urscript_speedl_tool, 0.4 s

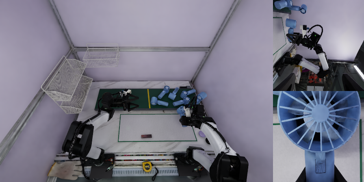R 361 802 364, -14 89 43, 99 14 2, 34. L 8 606 400, 100 -4 1, -4 -100 8, 74. Camera 894, 1 78 63, 100 -1 0

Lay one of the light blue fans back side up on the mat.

speedl(in_tool([-0.036, 0.031, 0.071, -0.12, -0.06, -0.05]), a=5) # right
rq_move(197) # right
speedl(in_tool([0.000, 0.000, 0.000, 0.00, 0.00, 0.00]), a=5) # left
rq_move(50) # left
